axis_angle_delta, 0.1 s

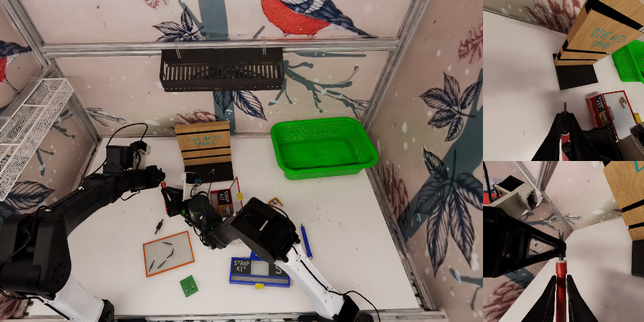R 396 190 106, 66 75 1, 59 -51 -63, 13. L 433 209 137, 61 -38 -69, -13 -91 39, 12. Camera -116 -58 876, 63 0 -77, -2 -100 -1

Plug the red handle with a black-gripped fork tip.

right position: 0.4 -0.3 0.2; rotation: 0.20 -0.15 -0.97 1.1; gripper: 0.0
left position: -1.2 -0.2 -1.2; rotation: 0.15 0.98 0.08 1.6; gripper: 0.0
